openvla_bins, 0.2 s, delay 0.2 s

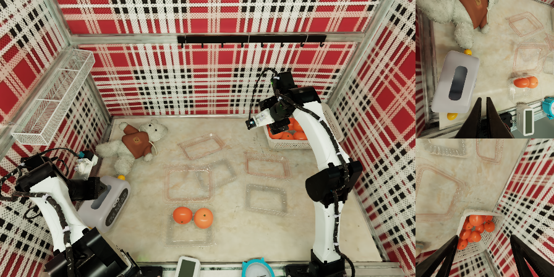R 234 -72 879, -10 19 98, -37 -92 14, 87. L -348 165 746, 27 19 94, 96 -12 -25, 10. Camera 890, 0 -64 -77

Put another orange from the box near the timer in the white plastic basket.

112 139 119 123 123 117 237 128 128 128 128 128 128 27
